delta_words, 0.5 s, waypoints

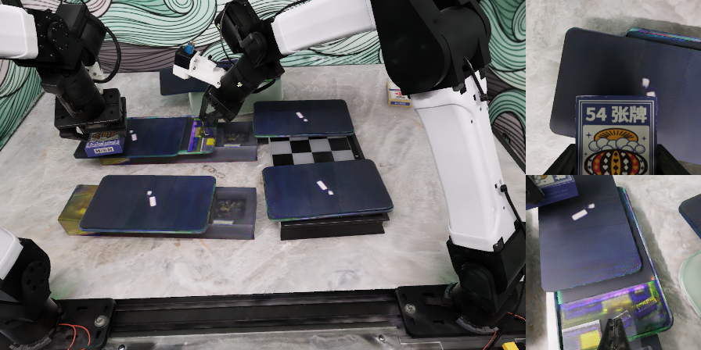R -125 416 595, -67 73 15, 23 1 97, 0. L -305 410 533, -10 92 38, 98 2 20, 61. Camera 508, -2 70 71, 100 2 0

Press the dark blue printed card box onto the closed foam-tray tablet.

R right 0 tipaway 0 L right 77 up 4 near 91 tipaway 5 cw 15 tipright 1 close 11
